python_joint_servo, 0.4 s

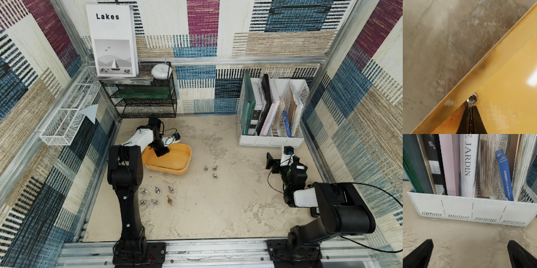R joints -3 87 15 61 -2 -2, 377 -316 110, 97 -2 -22, -1 -100 3, 89. L joints -3 125 94 -45 8 59, 470 251 23, 22 -16 -96, -88 -46 -12, 4. Camera -106 52 891, 62 0 -78, -2 -100 -1
right.servo_j([-0.047, 1.525, 0.261, 1.062, -0.026, -0.035])
right.gripper.move(0.089)
left.servo_j([-0.059, 2.174, 1.645, -0.788, 0.147, 1.028])
left.gripper.move(0.004)

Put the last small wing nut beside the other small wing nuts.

left.servo_j([-0.061, 2.129, 1.706, -0.894, 0.145, 1.013])
left.gripper.move(0.000)
